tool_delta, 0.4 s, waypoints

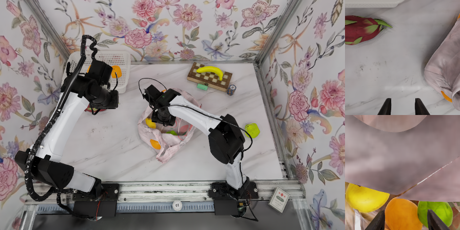R -51 821 390, -12 98 15, 98 14 -17, 50. L -258 685 405, -1 95 33, 100 0 2, 30. Camera 931, -1 89 46, 100 1 0

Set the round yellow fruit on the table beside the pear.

R499503507501499502501 L500500500500500500499
